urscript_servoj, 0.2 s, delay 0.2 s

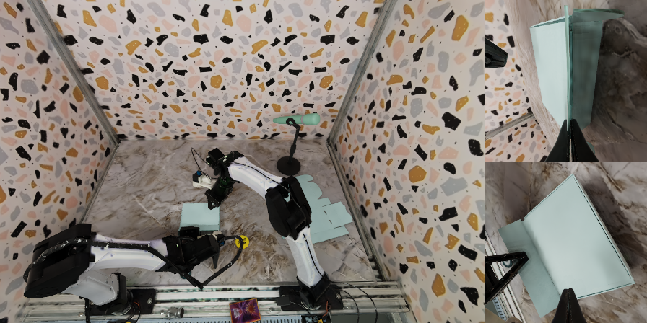R joints 39 123 105 -65 -29 -17, 292 33 103, -22 43 -88, 80 -44 -41, 0. L joints -70 87 37 -21 -50 27, 212 94 67, 80 5 -60, -60 -2 -80, 1. Camera -142 -67 858, 66 -3 -75, -2 -100 1
servoj([0.6811, 2.1512, 1.8316, -1.1398, -0.5051, -0.3006]) # right
rq_move(255) # right
servoj([-1.2196, 1.5108, 0.6540, -0.3604, -0.8748, 0.4746]) # left
rq_move(252) # left

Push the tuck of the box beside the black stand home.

servoj([0.7512, 2.2547, 1.9919, -1.1137, -0.3655, -0.5475]) # right
rq_move(254) # right
rq_move(255) # left
